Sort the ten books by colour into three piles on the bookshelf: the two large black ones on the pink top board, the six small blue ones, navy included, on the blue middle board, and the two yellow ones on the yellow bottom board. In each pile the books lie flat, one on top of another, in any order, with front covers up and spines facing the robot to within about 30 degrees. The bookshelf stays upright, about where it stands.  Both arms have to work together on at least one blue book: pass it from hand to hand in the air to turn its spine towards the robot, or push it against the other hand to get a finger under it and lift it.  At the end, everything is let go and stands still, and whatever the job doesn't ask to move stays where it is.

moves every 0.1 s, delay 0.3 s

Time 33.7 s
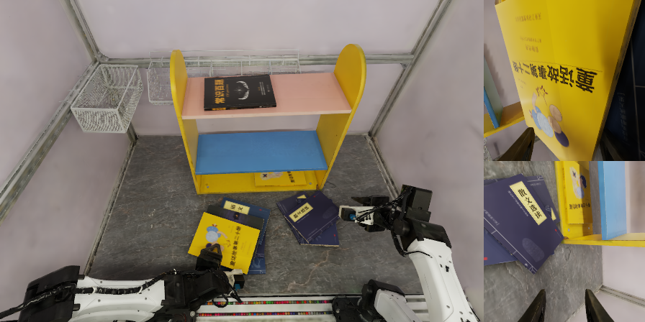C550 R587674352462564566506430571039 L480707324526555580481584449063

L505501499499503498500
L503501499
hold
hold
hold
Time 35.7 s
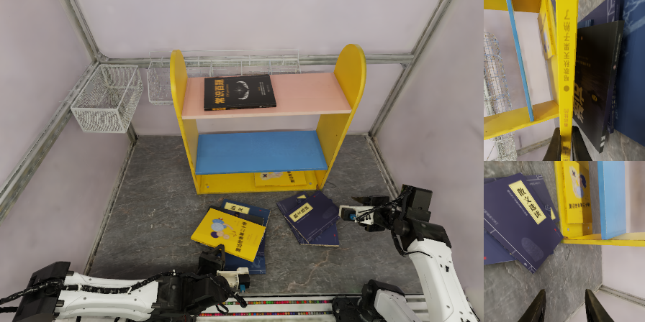C550 R587674352462564567505430571039 L487691326528539588486592464009

L535486540503491496491
L525484526504494494491
L517483515505497493491
L511482506505499493491
L508483505504499494491
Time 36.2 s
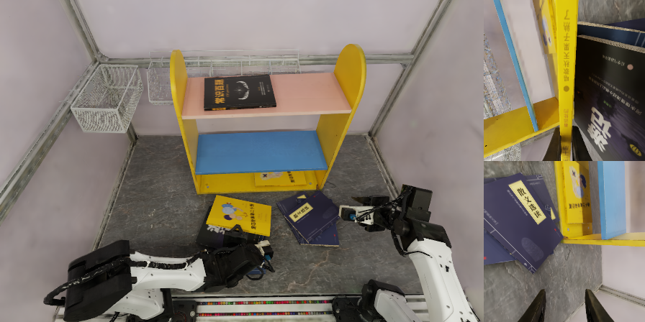C550 R587674352462564567505430571039 L499691342513542590487591460009

L507485505504498495491
L507485504504498495491
L506486504504498495491
L504488504503498496491
L501493502502498498491
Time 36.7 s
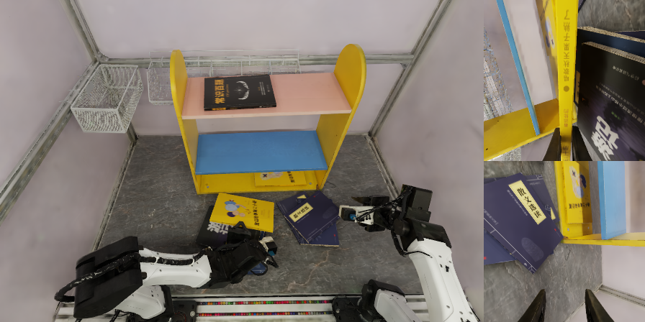C550 R587674352462564567505430571039 L501690343514540590489591461009

L499497501
hold
hold
hold
hold
